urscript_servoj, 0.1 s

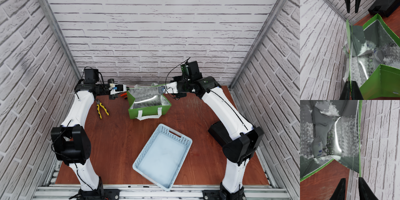R joints 27 111 121 -52 -10 -79, 457 -43 298, 56 48 -67, 71 14 69, 18. L joints 4 105 98 -38 61 87, 460 186 284, 39 -86 -34, -75 -7 -66, 2. Camera -103 59 886, 63 0 -78, 1 -100 1
servoj([0.4677, 1.9367, 2.1094, -0.9103, -0.1760, -1.3849]) # right
rq_move(202) # right
servoj([0.0673, 1.8403, 1.7093, -0.6673, 1.0675, 1.5205]) # left
rq_move(249) # left

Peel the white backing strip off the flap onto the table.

servoj([0.4575, 1.9962, 2.1939, -0.9319, -0.1830, -1.3928]) # right
servoj([0.0702, 1.8848, 1.7646, -0.6812, 1.0594, 1.5156]) # left
rq_move(255) # left
